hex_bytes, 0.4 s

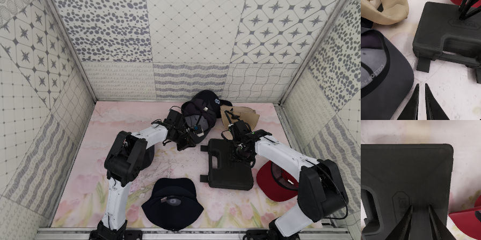R 277 803 422, 8 97 22, 99 -5 -11, 32. L 75 828 511, 71 70 8, 12 -1 -99, 12. Camera 884, 1 78 63, 100 -1 0

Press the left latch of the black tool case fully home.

800800800800800800A637747E38B37F2803806DFB
